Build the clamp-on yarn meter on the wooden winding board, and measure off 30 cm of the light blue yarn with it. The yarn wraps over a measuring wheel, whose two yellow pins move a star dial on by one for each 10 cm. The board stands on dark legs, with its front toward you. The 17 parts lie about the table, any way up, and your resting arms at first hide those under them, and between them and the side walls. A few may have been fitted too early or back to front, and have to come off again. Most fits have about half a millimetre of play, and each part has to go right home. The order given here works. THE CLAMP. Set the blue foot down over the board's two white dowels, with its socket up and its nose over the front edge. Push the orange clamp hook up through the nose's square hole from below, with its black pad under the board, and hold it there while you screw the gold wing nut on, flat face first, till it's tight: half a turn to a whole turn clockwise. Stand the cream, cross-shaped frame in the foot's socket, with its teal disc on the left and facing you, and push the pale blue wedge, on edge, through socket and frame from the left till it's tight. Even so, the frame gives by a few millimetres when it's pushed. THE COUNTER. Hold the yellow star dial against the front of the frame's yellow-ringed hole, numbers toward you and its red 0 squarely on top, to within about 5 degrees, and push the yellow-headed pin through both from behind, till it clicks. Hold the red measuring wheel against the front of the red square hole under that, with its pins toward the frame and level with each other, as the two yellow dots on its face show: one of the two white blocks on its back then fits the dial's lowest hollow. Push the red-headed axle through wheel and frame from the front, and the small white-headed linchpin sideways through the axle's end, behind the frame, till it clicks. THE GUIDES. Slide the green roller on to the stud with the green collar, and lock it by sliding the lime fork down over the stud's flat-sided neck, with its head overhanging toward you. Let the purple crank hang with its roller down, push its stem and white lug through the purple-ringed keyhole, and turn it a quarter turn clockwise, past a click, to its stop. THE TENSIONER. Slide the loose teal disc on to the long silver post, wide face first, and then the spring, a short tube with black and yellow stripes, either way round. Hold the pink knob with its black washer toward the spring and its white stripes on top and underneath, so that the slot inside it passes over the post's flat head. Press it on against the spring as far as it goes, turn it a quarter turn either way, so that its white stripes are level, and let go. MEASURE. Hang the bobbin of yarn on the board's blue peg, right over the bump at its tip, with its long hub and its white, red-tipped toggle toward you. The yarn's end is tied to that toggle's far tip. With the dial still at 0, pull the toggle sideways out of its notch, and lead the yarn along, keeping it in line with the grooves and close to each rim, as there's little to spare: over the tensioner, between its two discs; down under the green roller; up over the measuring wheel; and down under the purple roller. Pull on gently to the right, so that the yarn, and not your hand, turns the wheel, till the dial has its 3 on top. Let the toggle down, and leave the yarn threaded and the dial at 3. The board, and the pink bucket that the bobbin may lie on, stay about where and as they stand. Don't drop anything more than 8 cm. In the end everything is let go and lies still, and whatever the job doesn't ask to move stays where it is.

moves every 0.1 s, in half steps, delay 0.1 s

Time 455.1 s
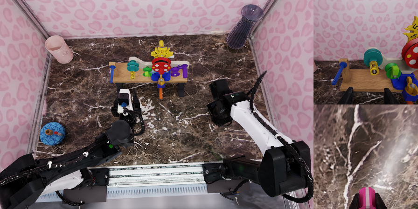C569 R562704315512598514548506413021 L467658326498506600600509502040

R447448540549476478490 L411550474449486546500
R446448539549476478490 L412550472449486546500
R443444543550476479490 L412550467449488546500
R442442542551476482490 L410548464447490545500
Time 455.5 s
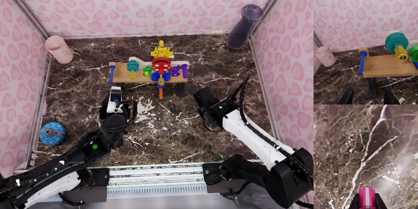C569 R552698315521592534567512427021 L453661324486528595595532505040

R442440542551478482490 L406544462446490542500
R438438540553476483490 L405538461448490539500
R436436540552476485490 L404538458446492535500
R434434539552476485490 L402538454444492531500
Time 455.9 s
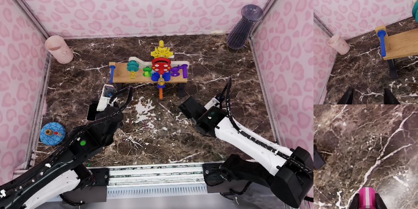C569 R545694316524583551579514440021 L442664322476543587589546502040

R432434538551474486490 L403538452442494526500
R429434536550472484490 L404538451441496520500
R444446534540482492490 L434530458454500514500
R442446533538482491490 L439530458454502507500
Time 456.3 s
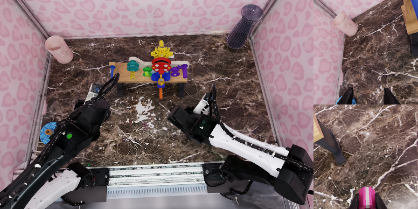C569 R537688318522570568589514457021 L426668318465561571584554496040

R436442531541478490490 L434530458451502503500
R440448525534482495490 L446524465461500502500
R431444526536480494490 L449528464459502498500
R425442527540478492490 L450534463453504492500
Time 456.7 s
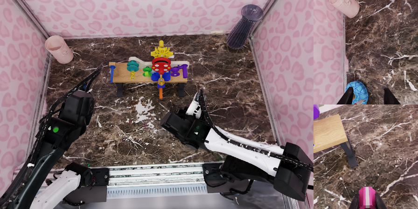C569 R532684319520559578594510468021 L418671315464573559585552487040

R404434526546474490490 L431536460447498487494
R396428528548472490490 L433534459447498484494
R420438524540482496490 L467528466460506485500
R417438524538484500490 L477526465463508484500
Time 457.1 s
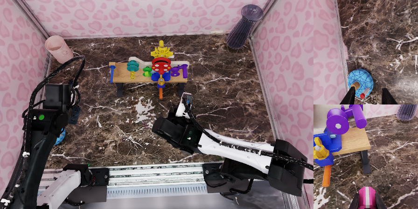C569 R520680321512544589599503485021 L404675312466586538589543484035

R410436525537486501490 L475526464464506483500
R402438522537484501490 L467522466463500484500
R395434523536488506490 L465524465463500484500
R392426523538490511490 L470522465463502484500
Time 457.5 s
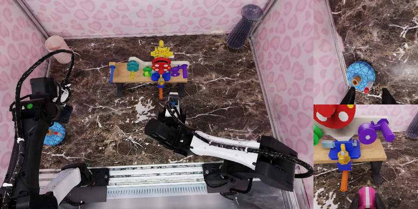C569 R510677324507532594600495494021 L398679310472593524592533478035

R387422525537492516490 L466520463464500483500
R408424521532494520490 L480514467472502488500
R409420519530496523490 L483514466471502487500
R404418519530496523490 L481514462469500486500
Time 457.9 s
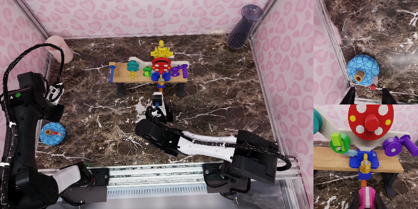C569 R497674327504520598600490498021 L391682309478597510594524476035

R389418521532496524490 L468516464464496483500
R412430514525496525490 L480514464471498487500
R417428513525496525490 L483514462469500486500
R413422515527496526490 L481512458465498484500
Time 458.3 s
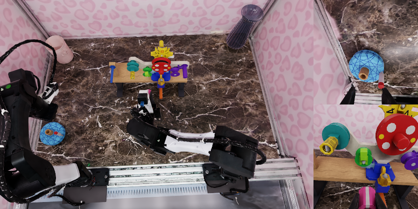C569 R487671330502512599599489499021 L385685308482598500596517476035

R400424519529494525490 L470514461462496482500
R422436520523494523490 L472530455462496482500
R453442520519494523490 L484536450465498484500
R474442519513494524490 L491536450469498486500
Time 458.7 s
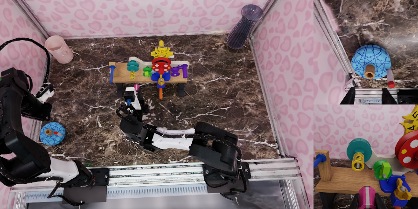C569 R476668333501504600599489500021 L378690306490598486597507478035

R478448517512494526490 L498524457475500487500
R478458513510494522490 L503522460480500490500
R477462507510494522490 L508520463485502493500
R476464504508494521490 L512522465486502496500
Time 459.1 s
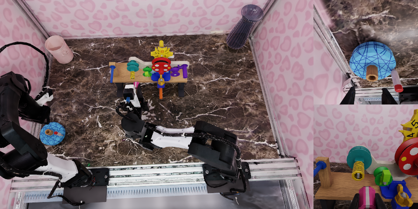C569 R477666335502502600600490498021 L376694304493598482598503478035

R476466504508494521490 L513524463486500496500
R477466503508494521490 L511520467486500496500
R482470503506494520490 L509518466488500497500
R490480501505496515490 L509520466488500497500
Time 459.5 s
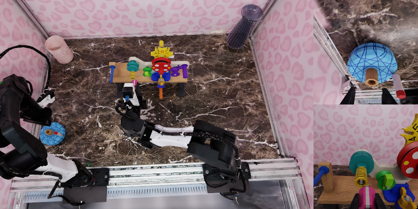C569 R475663336500500600600495500021 L376697303493598481597503478035

R494488499503498511490 L510520464486500496500
R497494498503498507490 L510512469487500494500
L512506470489500495500
L513504468487498494500
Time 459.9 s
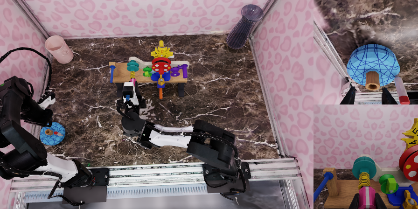C569 R474661336499498600600500501021 L375699303493598481597503478035

L514504469487498494500
L514504469487498494500
L516504470487498494500
L516502470487500494500
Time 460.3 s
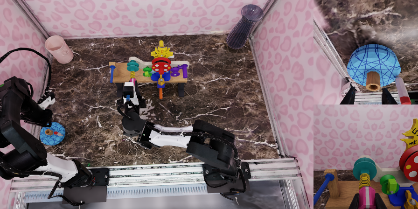C569 R474661336499498600600501501021 L376699302493598480597502478035

L513500475489500495500
L508498484492500498500
L503498490
L502500497
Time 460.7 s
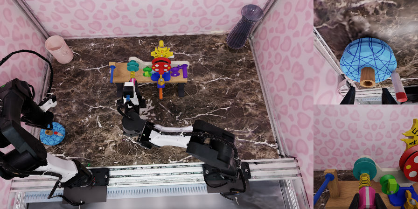C569 R474661336499498600600501501021 L377699299495597476597499477035

hold
hold
hold
R497502501 L497508498
R496502502499500502490 L495518492
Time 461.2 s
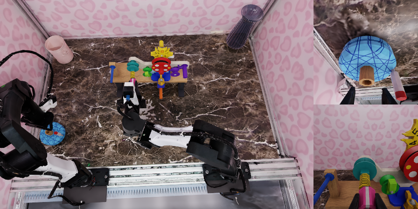C569 R474661336499498600600500501021 L377699298495597475597499477035

R495502504 L492524490499500502500
R495500504 L486526496
R495496504 L485518505504502505500
R497494505 L486518508504502505500
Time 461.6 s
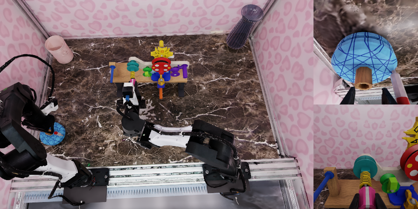C569 R474662336499499600600499501021 L377703295496596473598498479035

R497492505 L489518507
R497492505 L490520505
R497492505 L490520505
R497492505 L490522505
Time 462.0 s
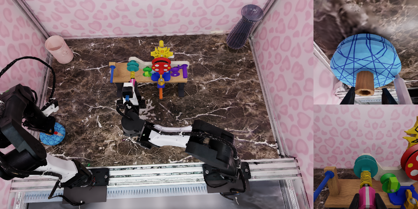C569 R473662336499499600600499501021 L377705295495596473598499478035

R500492504 L490522505
R500496504 L491516506
R502498504 L490510508
L491506511
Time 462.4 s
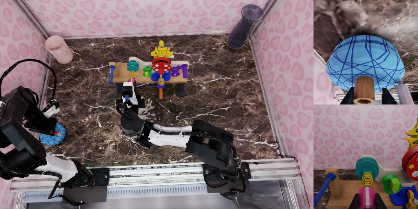C569 R473661336498499600600501502021 L377707294495596473598499478035

L492504509
L492504509
L493504507
L493504507
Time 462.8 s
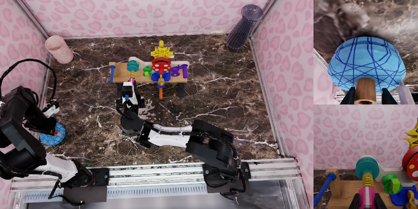C569 R473661336498499600600501502021 L376707295495596473598499478035

L494502506
L498500503
L499500502
hold
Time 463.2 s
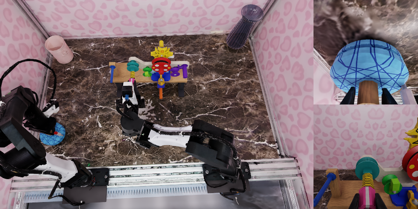C569 R473661336498499600600501502021 L376708295494596474597500478035

hold
R502498501 L500498500500500500476
R503498502 L500498500500500500476
R502498504 L500498500500500500487
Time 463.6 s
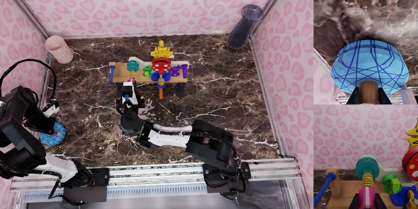C569 R473661336498499600600501502021 L376708295494596474597500478024

L500498500500500500488
R502498504 L500498500500500500488
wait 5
R503498502
R503496502
R502496504
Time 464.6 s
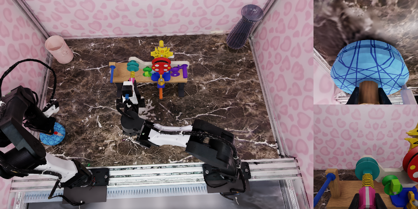C569 R473662337498499600600500502022 L376708295494596474597500478024

R502496504
R501496505
R500496507
R502496513501502503490
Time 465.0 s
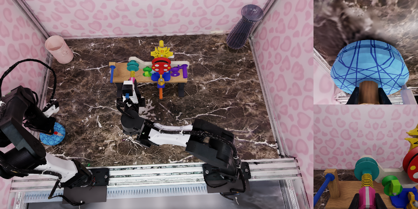C569 R473662338498499600600500502022 L376708295494596474597500478024

R502496515
R503496514
R502500515
R505500519
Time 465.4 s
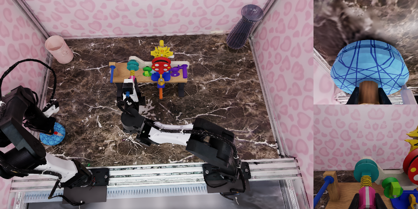C569 R473661339498499600600501502022 L376708295494596474597500478024

R506500520
R506500518
R504500512
R505500508
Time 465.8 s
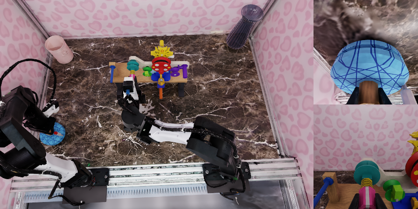C569 R473661340497499600600500503021 L376708295494596474597500478024

R505500508
R505502508
R505502508
R504502505
R503502502
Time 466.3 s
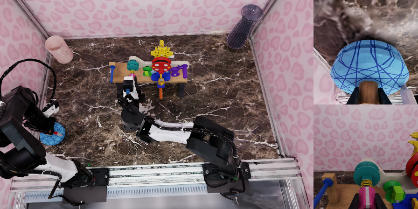C569 R473661341497499600600501503021 L376708295494596474597500478024

R503502502
R503502502
R502500504499504518490
R502500504496504533490
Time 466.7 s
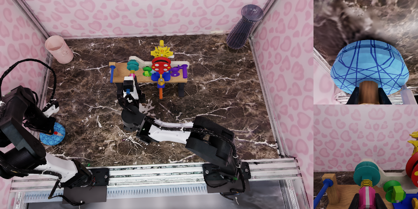C569 R473661341498498600600503502021 L376708295494596474597500478024

R501500503496506545490
R501500503497504552490
R502500501497504555490
R502500501498502557490
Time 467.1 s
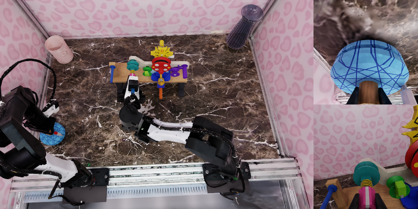C569 R473661341500500600596527500021 L376708295494596474597500478024

R502500501500500558490
R502500501500500558490
R502500501500500558490
R502500501500500558490
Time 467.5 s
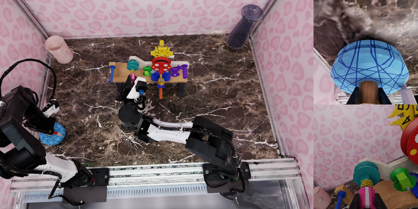C569 R473661341501500600582557499021 L376708295494596474597500478024

R502500501501500557490
R502500501501500557490
R502500501501500557490
R502500501500500558490
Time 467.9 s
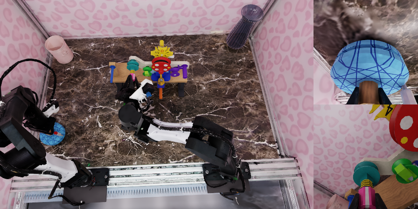C569 R473661341501500600566575499021 L376708295494596474597500478024

R502500501500500558490
R502500501500500558490
R502500501501500557490
R502500501501500557490
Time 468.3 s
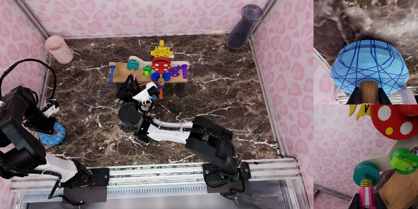C569 R473661341501500600541591499021 L376708295494596474597500478024

R502500501501498557490
R502500501500498558490
R502500501500498558490
R502500501500500558490
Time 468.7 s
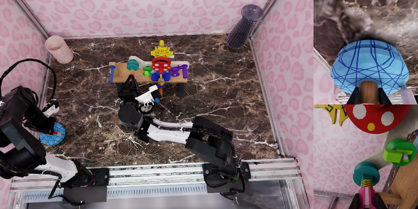C569 R473661341501500600513599499022 L376708295494596474597500478024

R502500501499500539490
R502500501500500523490
R502498501499500509490
hold
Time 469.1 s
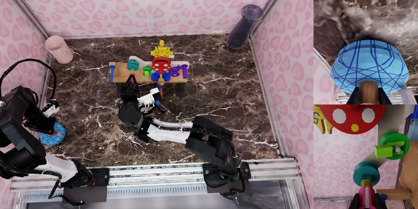C569 R474661341501501600495600499022 L376708295494596474597500478024

hold
hold
hold
R501500498499500497526 L506472501
